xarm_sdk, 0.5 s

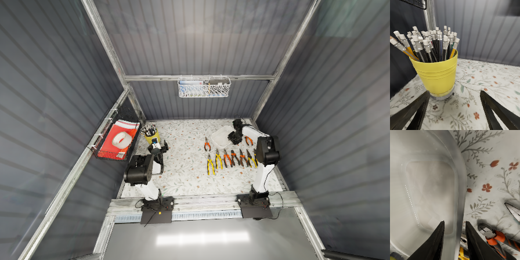R 430 -257 54, 21 8 -97, -78 -59 -22, 35. L 401 344 117, 96 21 -16, 22 -97 4, 89. Camera -119 76 884, 64 -2 -77, -4 -100 0
right.set_servo_cartesian([430.2, -257.4, 54.1, -167.2, -3.5, -53.6])
right.set_gripper_position(334)
left.set_servo_cartesian([400.9, 343.8, 117.2, 167.2, -80.8, 25.5])
left.set_gripper_position(850)

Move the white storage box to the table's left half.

right.set_servo_cartesian([429.7, -257.4, 53.1, -167.4, -3.4, -53.5])
right.set_gripper_position(0)
left.set_servo_cartesian([401.0, 343.7, 117.4, 167.1, -80.8, 25.6])
